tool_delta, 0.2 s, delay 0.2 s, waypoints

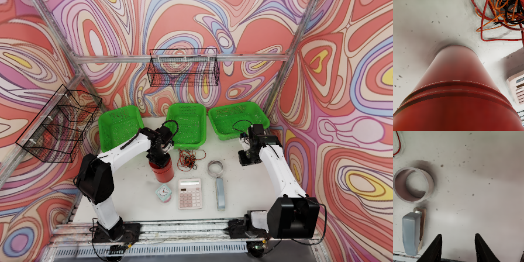R 230 713 394, -5 97 24, 98 1 19, 40. L -195 770 407, 0 100 0, 86 0 -50, 17. Camera 881, -1 77 64, 100 1 0

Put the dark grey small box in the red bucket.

R500500500500500499499 L497499507499500500486
